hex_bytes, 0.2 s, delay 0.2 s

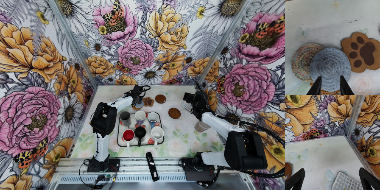R 398 590 506, 27 35 90, 96 -6 -26, 93. L -40 708 545, 11 82 56, 98 1 -21, 30. Camera 794, 0 76 65, 100 0 0

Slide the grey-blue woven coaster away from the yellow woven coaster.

800800800800800800000800800800800800800AE5
